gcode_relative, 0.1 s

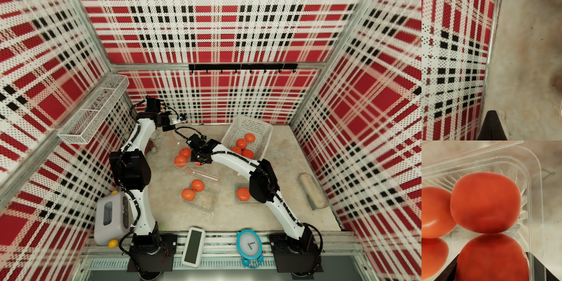R 400 115 86, 41 19 -89, 0 -98 -20, 68. L 572 259 210, 63 -36 -68, -76 -15 -63, 0. Camera -51 54 796, 64 0 -77, -1 -100 0

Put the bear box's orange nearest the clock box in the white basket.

T1 G91 G1 X0.2 Y0.0 Z0.5 A0.2 B0.1 C0.1 S60.7
T2 G91 G1 X0.1 Y0.5 Z0.0
